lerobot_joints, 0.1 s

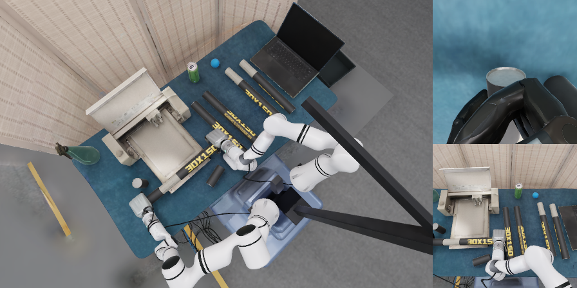R joints 99 -112 25 -77 32 78 -49, 371 63 64, -15 52 -84, 98 -1 -19, 64, tips -28 87 126, -37 141 139, -36 83 85, -46 84 66, -63 80 59. L joints -19 -68 -8 -71 75 41 4, 372 495 60, 0 -17 -99, 100 -2 0, 47, tips 7 91 121, 21 131 144, 23 80 81, 36 84 68, 53 80 60. Camera 188 199 1258, 15 -13 -98, -65 -76 0
{"right_j1.pos": 99.3, "right_j2.pos": -111.6, "right_j3.pos": 24.9, "right_j4.pos": -77.4, "right_j5.pos": 31.7, "right_j6.pos": 78.0, "right_j7.pos": -49.1, "right_grip.pos": 66, "right_thumb_x.pos": -28.3, "right_thumb_y.pos": 86.5, "right_thumb_z.pos": 125.8, "right_index_x.pos": -37.1, "right_index_y.pos": 141.1, "right_index_z.pos": 139.1, "right_middle_x.pos": -36.3, "right_middle_y.pos": 83.4, "right_middle_z.pos": 84.7, "right_ring_x.pos": -46.3, "right_ring_y.pos": 84.3, "right_ring_z.pos": 66.0, "right_little_x.pos": -63.0, "right_little_y.pos": 80.1, "right_little_z.pos": 58.7, "left_j1.pos": -19.4, "left_j2.pos": -68.4, "left_j3.pos": -8.4, "left_j4.pos": -70.6, "left_j5.pos": 75.4, "left_j6.pos": 41.4, "left_j7.pos": 4.0, "left_grip.pos": 50, "left_thumb_x.pos": 7.0, "left_thumb_y.pos": 90.9, "left_thumb_z.pos": 121.0, "left_index_x.pos": 21.2, "left_index_y.pos": 130.5, "left_index_z.pos": 143.8, "left_middle_x.pos": 22.7, "left_middle_y.pos": 80.0, "left_middle_z.pos": 81.0, "left_ring_x.pos": 35.7, "left_ring_y.pos": 83.7, "left_ring_z.pos": 67.6, "left_little_x.pos": 52.9, "left_little_y.pos": 80.2, "left_little_z.pos": 60.4}

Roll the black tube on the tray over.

{"right_j1.pos": 102.7, "right_j2.pos": -117.3, "right_j3.pos": 22.4, "right_j4.pos": -74.4, "right_j5.pos": 28.5, "right_j6.pos": 84.1, "right_j7.pos": -46.4, "right_grip.pos": 28, "right_thumb_x.pos": -27.1, "right_thumb_y.pos": 91.2, "right_thumb_z.pos": 121.9, "right_index_x.pos": -37.4, "right_index_y.pos": 133.1, "right_index_z.pos": 138.6, "right_middle_x.pos": -36.3, "right_middle_y.pos": 83.4, "right_middle_z.pos": 84.6, "right_ring_x.pos": -46.3, "right_ring_y.pos": 84.3, "right_ring_z.pos": 66.0, "right_little_x.pos": -63.0, "right_little_y.pos": 80.1, "right_little_z.pos": 58.7, "left_j1.pos": -19.4, "left_j2.pos": -67.6, "left_j3.pos": -9.2, "left_j4.pos": -74.3, "left_j5.pos": 71.7, "left_j6.pos": 41.5, "left_j7.pos": 8.6, "left_grip.pos": 25, "left_thumb_x.pos": 7.1, "left_thumb_y.pos": 90.5, "left_thumb_z.pos": 121.5, "left_index_x.pos": 21.2, "left_index_y.pos": 130.1, "left_index_z.pos": 143.7, "left_middle_x.pos": 22.7, "left_middle_y.pos": 80.0, "left_middle_z.pos": 81.0, "left_ring_x.pos": 35.7, "left_ring_y.pos": 83.7, "left_ring_z.pos": 67.6, "left_little_x.pos": 52.9, "left_little_y.pos": 80.2, "left_little_z.pos": 60.4}
